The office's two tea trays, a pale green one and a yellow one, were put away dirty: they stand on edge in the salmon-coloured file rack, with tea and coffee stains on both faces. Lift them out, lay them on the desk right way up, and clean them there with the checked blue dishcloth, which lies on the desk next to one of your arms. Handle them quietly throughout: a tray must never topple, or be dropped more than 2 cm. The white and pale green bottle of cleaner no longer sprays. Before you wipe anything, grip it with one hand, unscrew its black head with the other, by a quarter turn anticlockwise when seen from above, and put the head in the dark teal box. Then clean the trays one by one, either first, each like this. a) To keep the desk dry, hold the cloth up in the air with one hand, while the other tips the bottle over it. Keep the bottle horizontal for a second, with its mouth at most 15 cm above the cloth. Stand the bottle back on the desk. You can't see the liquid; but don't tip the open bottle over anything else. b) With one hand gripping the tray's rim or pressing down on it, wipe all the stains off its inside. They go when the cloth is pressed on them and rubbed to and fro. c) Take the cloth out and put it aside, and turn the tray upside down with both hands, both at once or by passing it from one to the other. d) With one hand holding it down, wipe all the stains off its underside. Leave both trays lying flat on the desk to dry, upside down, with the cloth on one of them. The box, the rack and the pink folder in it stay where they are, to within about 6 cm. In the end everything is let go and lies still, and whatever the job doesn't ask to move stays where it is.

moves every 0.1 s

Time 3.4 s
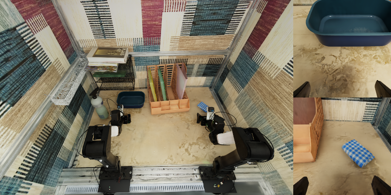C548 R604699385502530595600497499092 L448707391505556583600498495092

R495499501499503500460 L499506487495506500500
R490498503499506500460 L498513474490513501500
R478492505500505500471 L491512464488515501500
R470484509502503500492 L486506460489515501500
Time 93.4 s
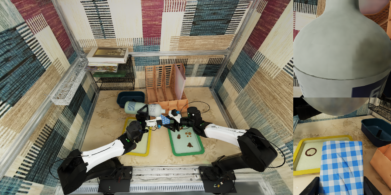C548 R525680359408529525526501597059 L497653367530498595509600499066

L498487504504500520490
L500491504502501512490
L500495503500501506490
L500496503500501503490
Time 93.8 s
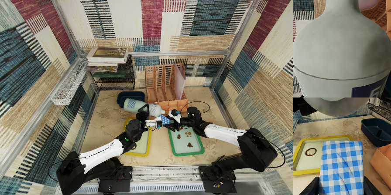C548 R525680359408529525526501597059 L497652367530500595496600502066

L500494503
L500493503
L500493503
L500494502
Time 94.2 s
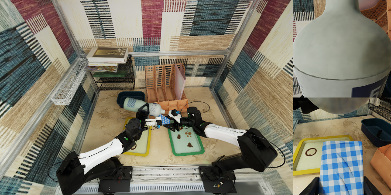C548 R524680359408529525526501597059 L496651368531500595494600502066

L500498501
hold
hold
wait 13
L500499500499499492490
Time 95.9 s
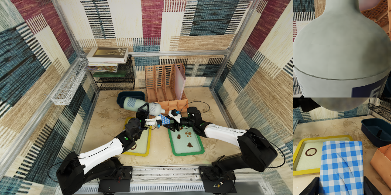C548 R524680359408529525526501597059 L497650368531500595495600502066

L501498500498499484490
L502502500496500477490
L503508499495500474490
L503515499493500473490
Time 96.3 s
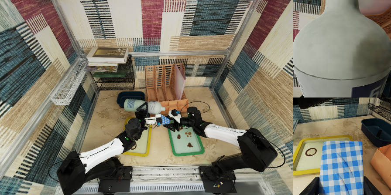C548 R524680359408529525526501597059 L497650368530497595516599499066

L504518498493500473490
L505517497493501472490
L505516497493501471490
L504514497493501471490
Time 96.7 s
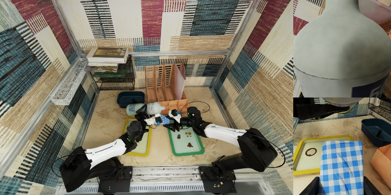C548 R524680359408529525526501597059 L497655368529496596540591491066

L505513497493501471490
L505513496493501471490
L505513496493501472490
L504512496493501472490
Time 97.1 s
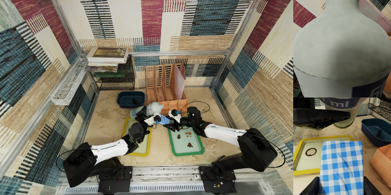C548 R524680359408529525526501597059 L499659368529495596563576485066

L504511496493501472490
L503511496492501472490
L503512496492501472490
L501513497492501472490
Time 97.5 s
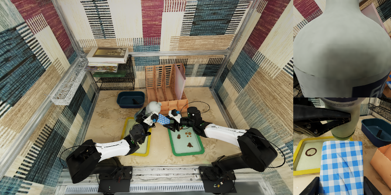C548 R524680359408529525526501597059 L500661368527494596581555480066

L501515497492501473490
L498515497492501474490
L496514498492501474490
L489513500493499477490
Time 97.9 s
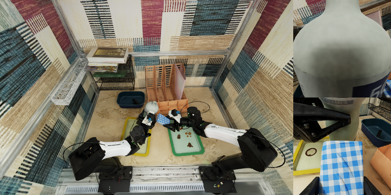C548 R524680359408529525526501597059 L499663368526493596592531477066

L483514503494496480490
L471514508495491485490
L461513512496487489490
L470510509498490494490
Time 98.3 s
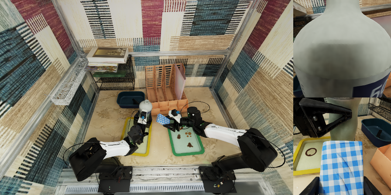C548 R524680359408529525526501597059 L491666371516494598598515485066

L468507508499489496490
L466504509500488498490
L461504510500486498490
R502501497500499499490 L458503510500485498490
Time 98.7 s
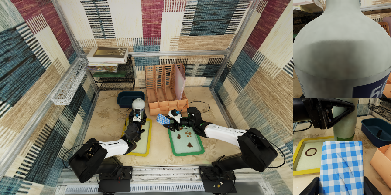C548 R524680359408529524526501597059 L480666375503494600599511498066

R504502495499498499490 L457502510501485498490
R506504493498497498490 L455502510501485498490
R511507489498495496490 L455502510501484499490
R516511487497494494490 L456504511501484499490
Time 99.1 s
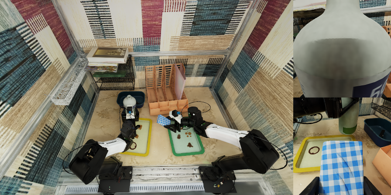C548 R526680356407531521523500597059 L465665379485491599599507515066

R520513485497493492490 L457505512500484499490
R514512487497494494490 L471506508500489499490
R513513488498493493490 L472503508501489499490
R514512489500492491490 L469500510502488498490
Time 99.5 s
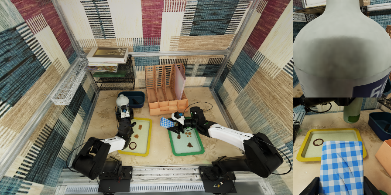C548 R531682354408537516517500598059 L454667382471492595595506530066

R517512490501491490490 L460501514502485498490
R513508491501493492490 L471500510501489498490
R512511490500492492490 L472501510502489499490
R512513489499491491490 L469502510501488499490
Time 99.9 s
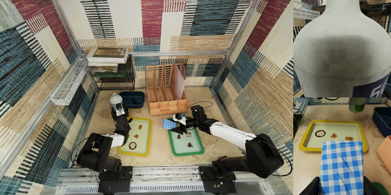C548 R534684353411543512511496599059 L442667385458492590590504543066

R514513491499490489490 L460505513501484499490
R510512492498492492490 L472503509501489499490
R514516490497492491490 L472505509501489499490
R518519489496492490490 L469507510501487498490
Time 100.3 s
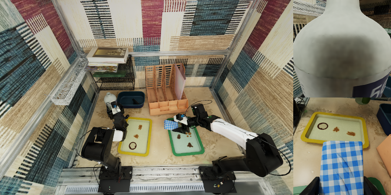C548 R537684352413549508505491600059 L433668388447492585585502553066

R522518491497492488490 L460510513500484498490
R516514491497493491490 L472508509500488499490
R520515489496494491490 L472510508500488499490
R527517489496495490490 L469512509499487499490
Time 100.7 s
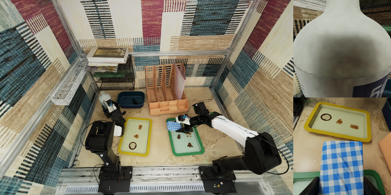C548 R542685352417555504498489599059 L423671392436492577577500564066

R533517491496496488490 L461515513499484499490
R526515491495497490490 L470513508498488499490
R531515488494497490490 L472515508498488499490
R538515486492497489490 L470517509499488499490
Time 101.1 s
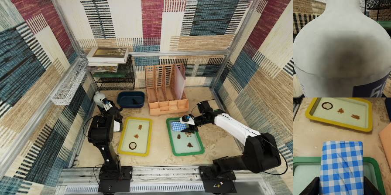C548 R552687352422563505496487599059 L411674396425493566566499575066

R543515487491497488490 L466520512498486499490
R540513484490496489490 L474523508498489499490
R535512481489495490490 L485520503498493500490
R530511479487496492490 L493518501499496500490
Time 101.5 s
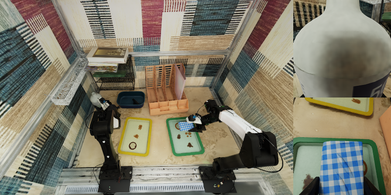C548 R564688353428570504494489599059 L403679399419494558558499581066

R525510480487496493490 L494515501499497500490
R520509481488497495490 L495513501
R516508481488497496490 L495511501
R511507483489498497490 L497513500
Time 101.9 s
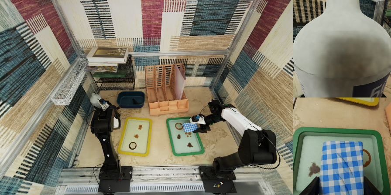C548 R570689352432573501492492599059 L402681399418494557557498582066

R506506485490498498490 L498515500497498501490
R503506486491499499490 L499516500497499501490
R502505487491499499490 L499516500497499501490
R502505488491500500490 L499515500497499501490
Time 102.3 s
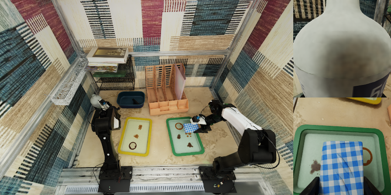C548 R571689351433574500491492599059 L401684399418494557557498582066

R501505488491500500490 L499513500497499501490
R501504489492500500490 L499510500497499501490
R500503491494500500490 L499508500497499501490
R500501494496500500490 L499508499497499501490
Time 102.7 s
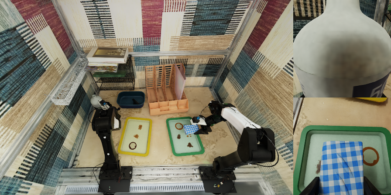C548 R571690349433574495491498600059 L401685399418494557557497582066

R500501497 L499508499496499501526
L499509499496499501526
L499508500496499500523
L499507500496499500500
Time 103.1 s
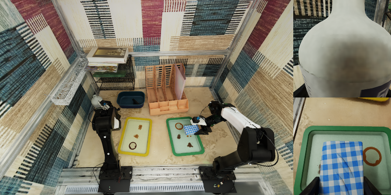C548 R571690348433574493491500600059 L401686399418494556557498582090

L500505500497499500500
L500505500497499500500
L500505500
L501504500
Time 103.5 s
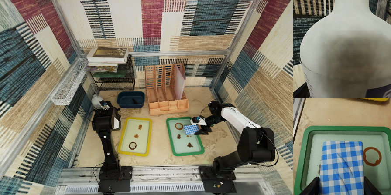C548 R571690348433574493491500600059 L401687399417495556556499583090

L501502500
hold
hold
hold
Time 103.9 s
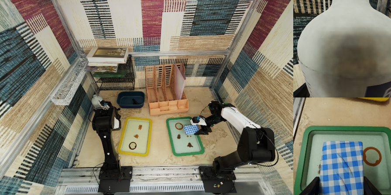C548 R571690348433574493491500600059 L401687399417495555556500583090

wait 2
L509496490501498500500
L517494480502495500500
L528497474499497499500
L537496474499501498500
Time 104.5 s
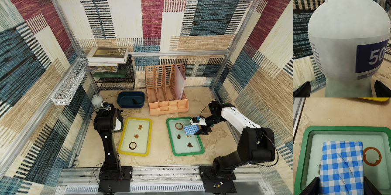C548 R571690348433574493491500600059 L407690395416498554554504584090

L534492477500502497500
L533498482498505495500
L534508485495508493500
L532514487493509492500
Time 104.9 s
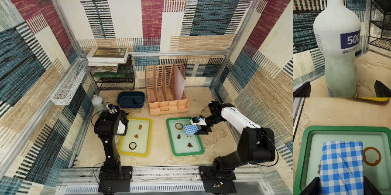C548 R571690348433574494491500600059 L419690390420504560561505579090

L534517488492510491500
L536519489491511490500
L532518490492511491500
L534519489491512490460
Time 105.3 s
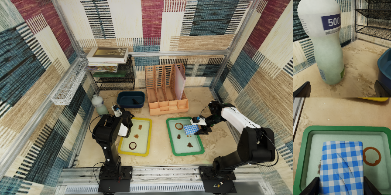C548 R571690348433574494491500600059 L430694388429515568570506571081

L536521489491513489460
L533518490492512490466
L535518490491513489486
L537520488490513489493
